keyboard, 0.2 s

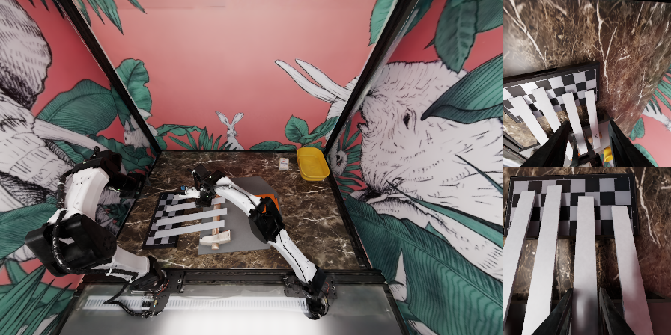R -249 710 358, -53 85 -5, -6 2 100, 30. L -464 619 370, 14 95 27, 3 -27 96, 49. Camera 796, 1 77 64, 100 -1 0

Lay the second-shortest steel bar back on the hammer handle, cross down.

R> d1 f1 z13
